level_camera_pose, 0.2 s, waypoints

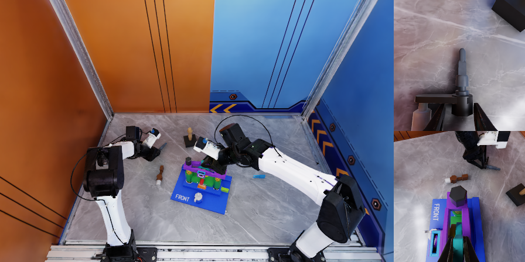R 25 676 423, -68 70 20, 29 0 96, 10. L -219 852 600, 38 79 47, 82 -6 -56, 37. Camera 872, -1 75 66, 100 1 0
R506669356432570520529500596010 L445713400538579547582494444037

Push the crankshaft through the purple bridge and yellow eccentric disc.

R506669356432570520529500596000 L445713400538579547582494444032
